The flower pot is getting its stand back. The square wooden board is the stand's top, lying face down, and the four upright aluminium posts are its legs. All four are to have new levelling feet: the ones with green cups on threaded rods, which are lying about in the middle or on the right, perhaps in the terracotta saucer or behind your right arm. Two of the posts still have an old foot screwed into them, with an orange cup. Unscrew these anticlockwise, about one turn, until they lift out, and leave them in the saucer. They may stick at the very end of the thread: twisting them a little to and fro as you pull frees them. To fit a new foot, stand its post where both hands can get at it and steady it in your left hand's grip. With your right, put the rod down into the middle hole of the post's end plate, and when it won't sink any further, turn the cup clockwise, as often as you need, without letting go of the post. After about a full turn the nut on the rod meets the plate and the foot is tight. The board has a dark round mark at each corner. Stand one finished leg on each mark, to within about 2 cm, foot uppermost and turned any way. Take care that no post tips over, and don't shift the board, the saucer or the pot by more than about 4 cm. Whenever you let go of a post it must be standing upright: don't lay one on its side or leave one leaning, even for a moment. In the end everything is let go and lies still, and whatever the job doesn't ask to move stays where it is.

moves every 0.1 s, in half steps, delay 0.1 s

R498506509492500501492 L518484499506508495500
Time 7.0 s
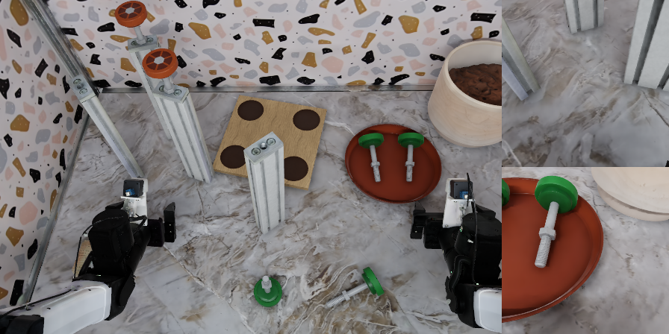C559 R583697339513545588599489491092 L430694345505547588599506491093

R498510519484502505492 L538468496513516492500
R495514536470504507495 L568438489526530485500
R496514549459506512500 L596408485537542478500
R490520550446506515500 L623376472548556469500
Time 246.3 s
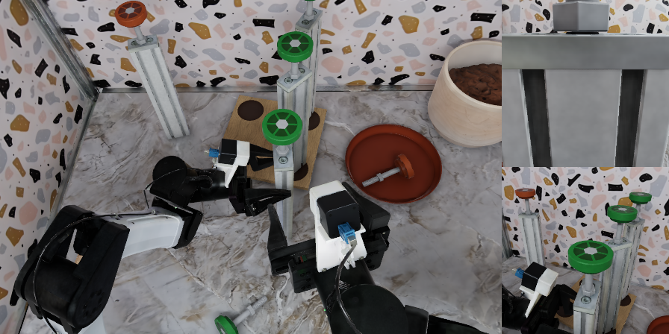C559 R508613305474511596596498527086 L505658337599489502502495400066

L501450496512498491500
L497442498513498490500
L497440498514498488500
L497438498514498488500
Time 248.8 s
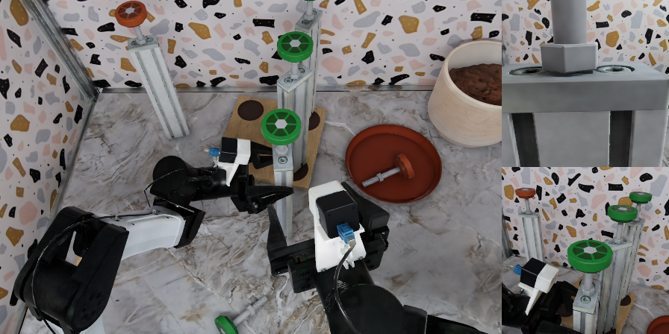C559 R508613305474511596596498527086 L505652336599485502502500400066

L500502500499500502460
L500502500499500502460
L500502500499500502460
L500502500499500502460
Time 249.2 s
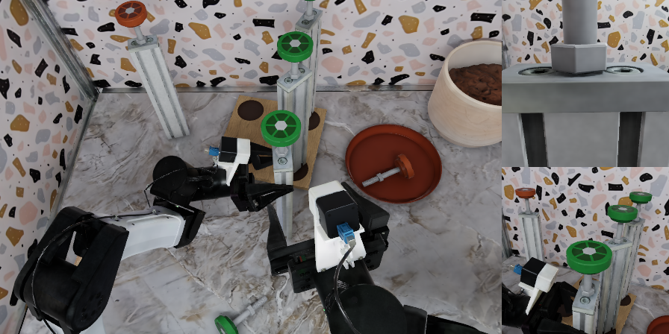C559 R508613305474511596596498527086 L505652336599484503503500400061

L496468499512496494490
L492434497526494485490
L488390493534492478490
L481346488542490474490
L467314490544484471490
L452282491548478469490
L419268502554466468490
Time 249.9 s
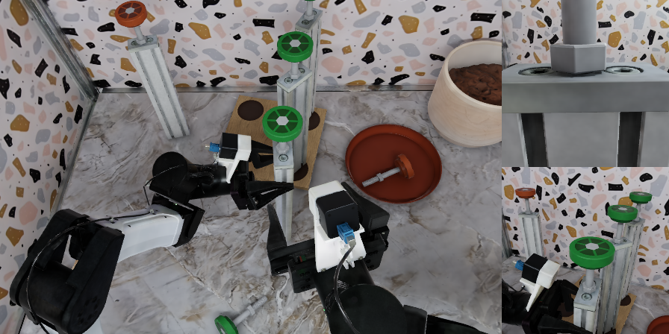C559 R508613305474511596596498527086 L505647336599485503503498400061

L388272519556452469490
L361294546553436470490
L350316560550426470490
L364336575547422470490
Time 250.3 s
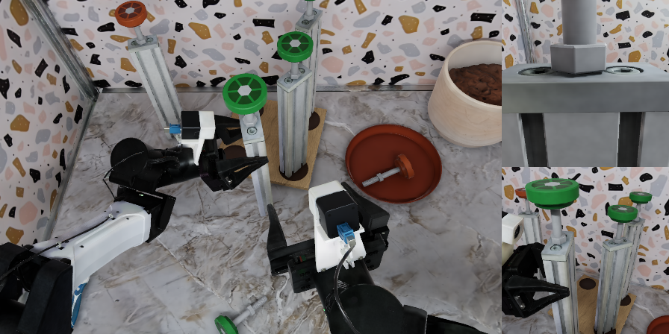C559 R508613305474511596596498527086 L489629343596480521523508403060

L379348582547422470490
L404348595550426470490
L419332609556426469490
L436320622561428465490
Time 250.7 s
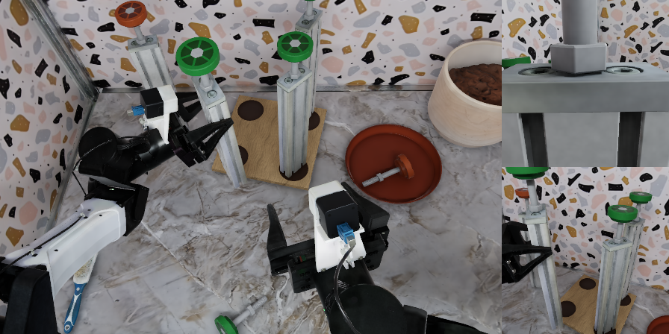C559 R508613305474511596596498527086 L477626360585478548551507414061

L444322625562428464490
L460322617557430460490
L474316605556434459490
L488306586554438458490
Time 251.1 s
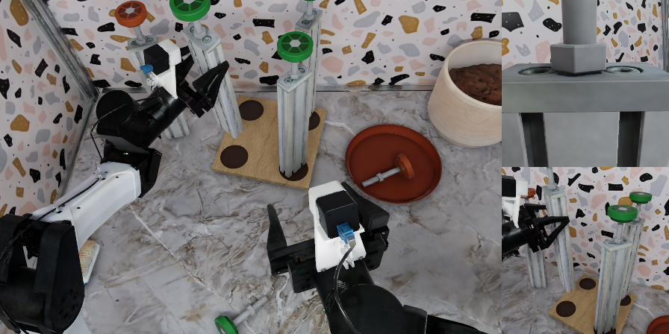C559 R508613305474511596596498527086 L476624387566472570574507433061

L491294573557442457490
L479290554558444456490
L466292542561448455490
L452302514561456458490
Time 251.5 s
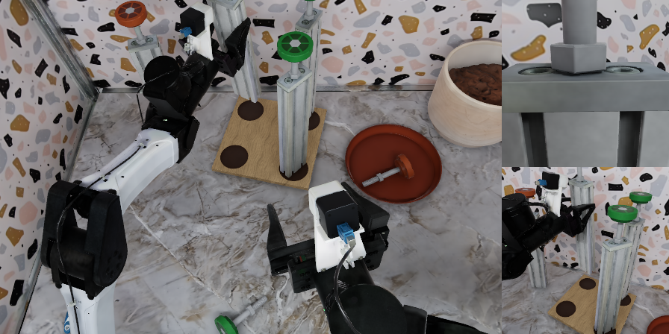C559 R508613305474511596596498527086 L484621408548467582587503451061

L447306490562466461490
L444310465562474467490
L447304448564480468490
L451298431566486469490
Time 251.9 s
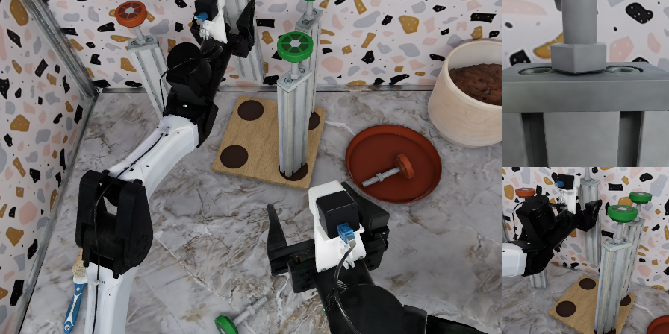C559 R508613305474511596596498527086 L484624418536466587592501462061

L454290421567492470490
L452286417569494471490
L455284414568494473490
L455286414568496473490
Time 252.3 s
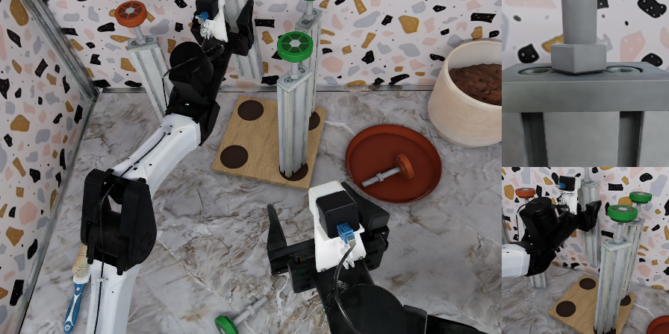C559 R508613305474511596596498526086 L483624419534466587593500464061

L457290413568496473490
L458312416568496473490
L462346417564496475490
L466386425557498477490
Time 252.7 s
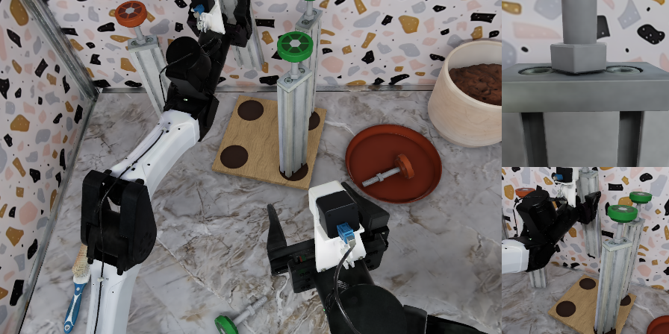C559 R508613305474511596596498526086 L482615417532456584594500465061

L473418435549498482490
L479448452536500485490
L485474464527500490490
L490498480516500495490
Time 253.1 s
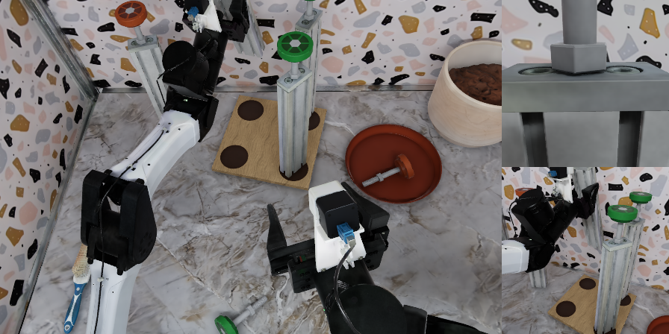C559 R508613305474511596596498526086 L481612415530450582594500465061

L496516489510500497490
L500540500500500500490
L506566512493500502490
L510608527480500507490
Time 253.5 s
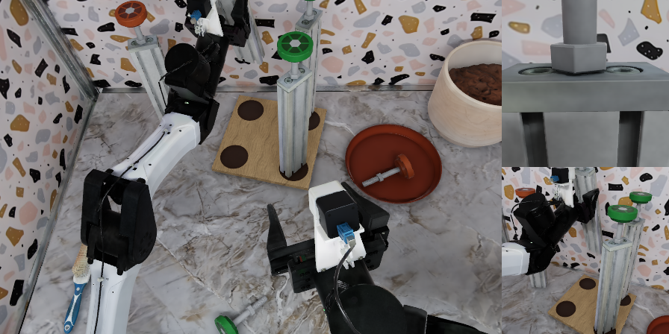C559 R508613305474511596596498526086 L482618417531456584594500465061

L512642537469500512490
L512668537459500514490
L510680533456500515490
L504624518473500510490
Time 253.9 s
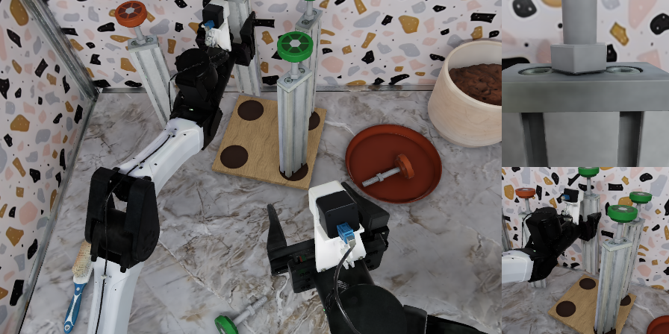C559 R508613305474511596596498526086 L484642423534483592594500465061

L501558506493500502490
L497510498508500496490
L498510496507500498490
L497510498507500498490
L498510496507500498490
L498508496507500498490
L498508496507500498490
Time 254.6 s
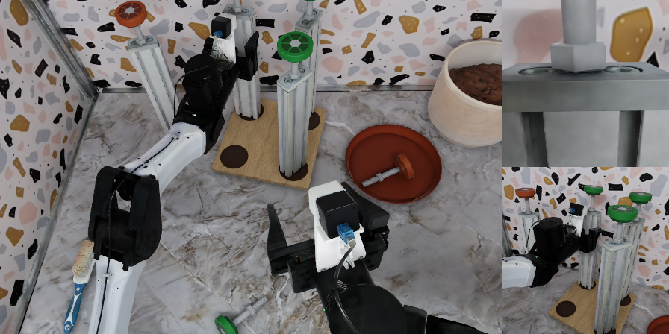C559 R508613305474511596596498526086 L484648423535488593594500465061

L498508499507500498490
L498508499
L499508502
L499508502
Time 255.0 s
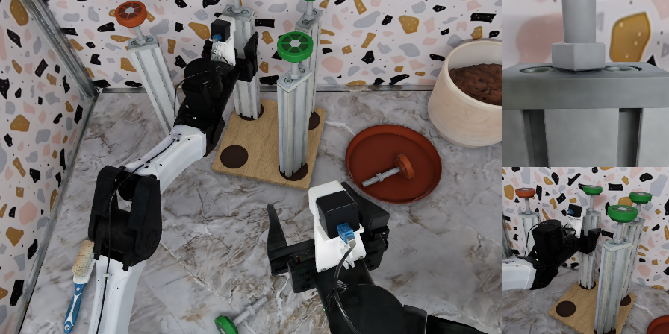C559 R508613305474511596596498526086 L484648423534485593594500465061

L500508503
L500508503
L500508503
L500508503
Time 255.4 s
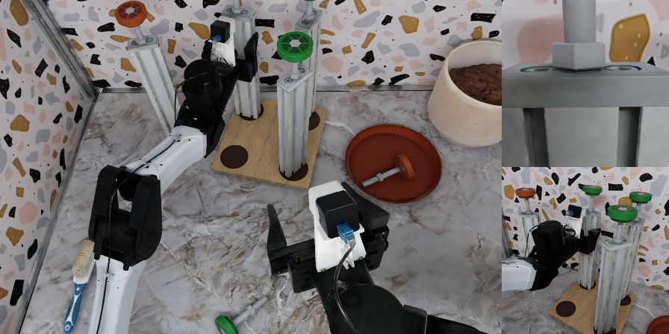C559 R508613305474511596596498526086 L484648423534484593594500465060

L500508503
L500508503
L500506503
L500506503
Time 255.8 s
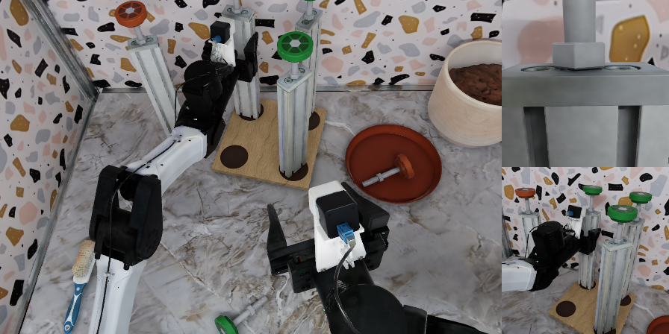C559 R508613305474511596596498526086 L484648423534483592594500465061

L498506499497500500514
L496504495497500500506
L496506495497500500505
L497526498488500503500
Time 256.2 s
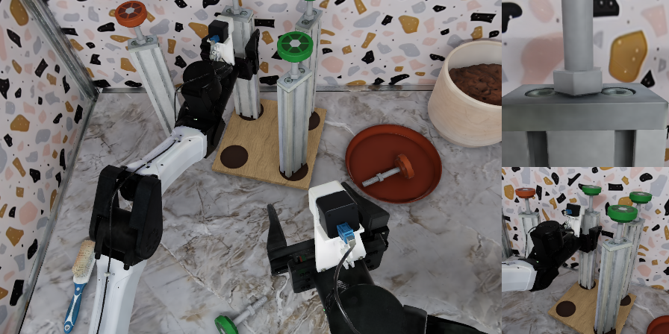C559 R508613305474511596596498526086 L484644422534476591594500465066

L499542502481500506500
L499550504477500508500
L501552506476500509500
L501554506476500509500
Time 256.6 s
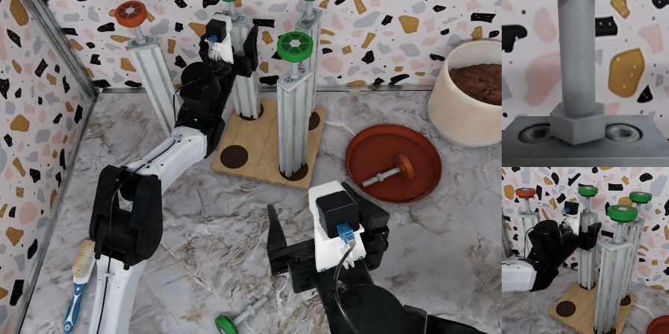C559 R508613305474511596596498526086 L483643421533474591594500465066

L501548506477500508500
L501538506480500507500
L499522504485500506500
L499512502489500504500
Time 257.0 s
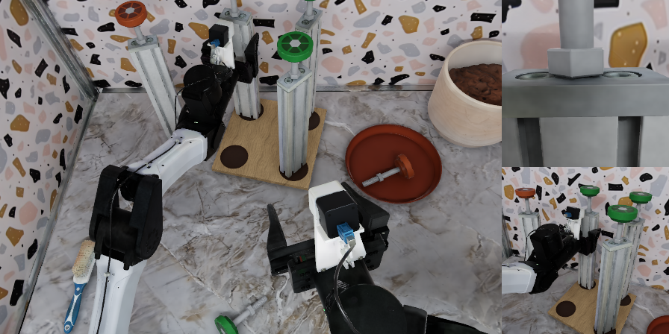C559 R508613305474511596596498526086 L484648422534481592594500465066

L499506502493498502500
L499506502
L499510502
L500508503
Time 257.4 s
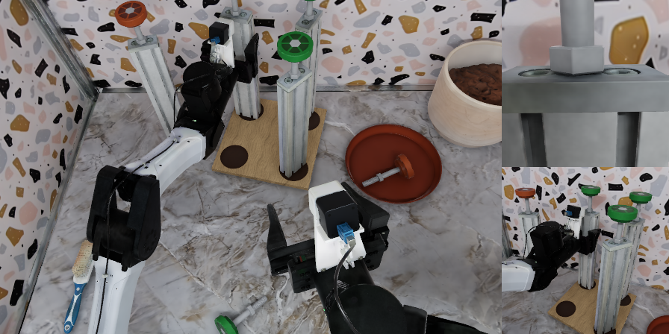C559 R508613305474511596596498526086 L484649422534484593594500465066

L500504500
hold
hold
hold
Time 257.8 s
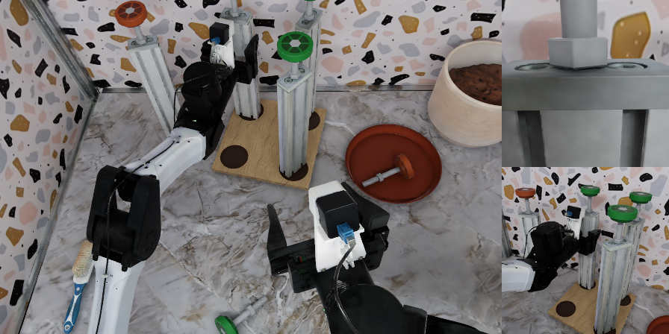C559 R508613305474511596596498526086 L483649422534485593594500466066

hold
hold
hold
hold
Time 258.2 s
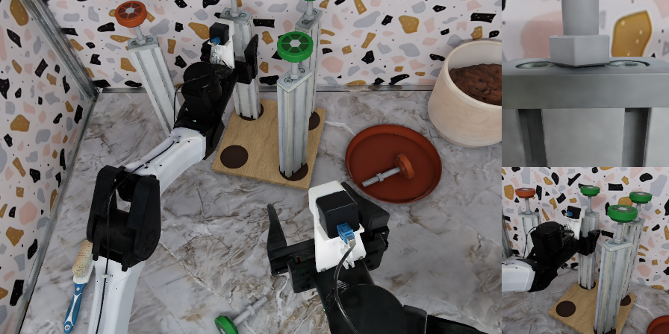C559 R508613305474511596596498526086 L483649422534485593594500466066

hold
hold
hold
hold
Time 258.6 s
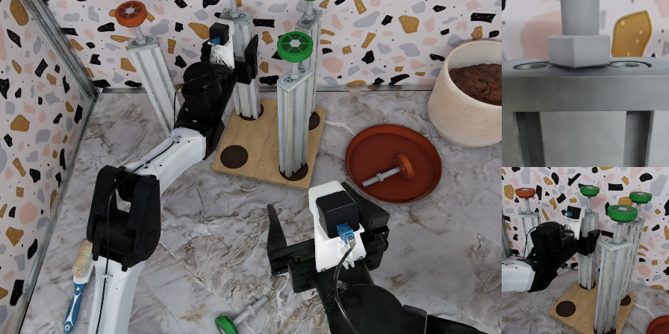C559 R508614305474511596596498526086 L483649422534485593594500466066

hold
hold
hold
hold
L502504501499502502526
